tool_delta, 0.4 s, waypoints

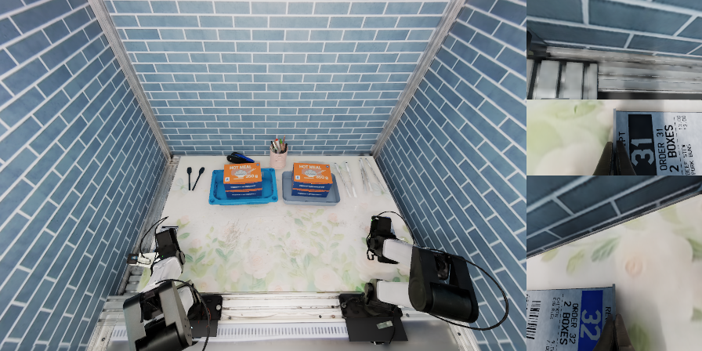R 528 850 325, 71 69 17, -12 35 -93, 1. L -407 850 275, -67 73 16, 1 -21 98, 1. Camera 876, 0 76 65, 100 -1 0

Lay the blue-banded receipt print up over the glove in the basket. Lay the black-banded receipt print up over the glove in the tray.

R553433442538500536499 L555552437459500464499
